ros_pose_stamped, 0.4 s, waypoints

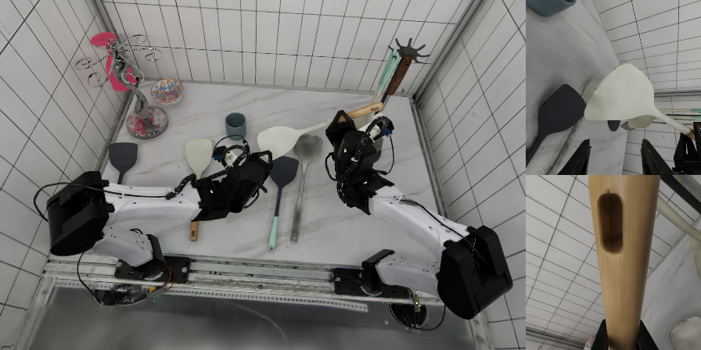R 365 -186 267, 100 -3 -7, -7 -54 -84, 19. L 268 13 182, 87 -35 -34, 21 -36 91, 44. Camera -190 8 867, 51 1 -86, 6 -100 3
right_pose: {position: {x: 0.3646, y: -0.1860, z: 0.2667}, orientation: {x: -0.637, y: 0.358, z: -0.604, w: 0.317}}
right_gripper: {position: 0.0186}
left_pose: {position: {x: 0.2678, y: 0.0135, z: 0.1823}, orientation: {x: 0.732, y: 0.367, z: 0.380, w: 0.430}}
left_gripper: {position: 0.0440}

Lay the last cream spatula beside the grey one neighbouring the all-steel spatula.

right_pose: {position: {x: 0.3661, y: -0.1346, z: 0.2486}, orientation: {x: -0.526, y: 0.482, z: -0.568, w: 0.411}}
right_gripper: {position: 0.0000}
left_pose: {position: {x: 0.2918, y: 0.0226, z: 0.2119}, orientation: {x: 0.587, y: 0.441, z: 0.445, w: 0.512}}
left_gripper: {position: 0.0441}
